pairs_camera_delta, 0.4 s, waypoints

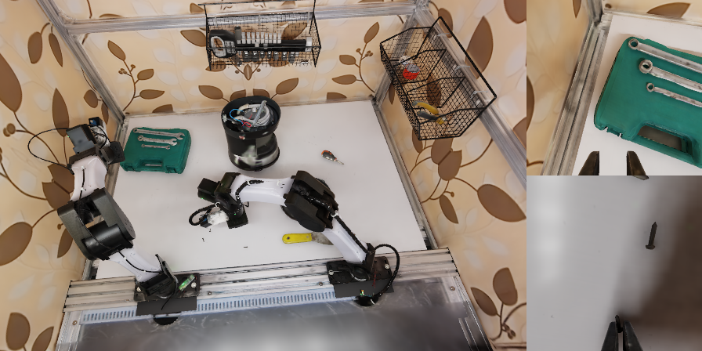R -91 159 999, 2 51 86, -30 -81 50, 4. L -507 -82 975, -17 -21 96, 97 -23 13, 19. Camera 956, -2 -52 -86

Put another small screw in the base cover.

R: position x=+37 y=-38 z=-35 rotation rx=+0.2 ry=+1.1 rz=+2.3 grip=-4 | L: position x=+0 y=+0 z=+0 grip=-1
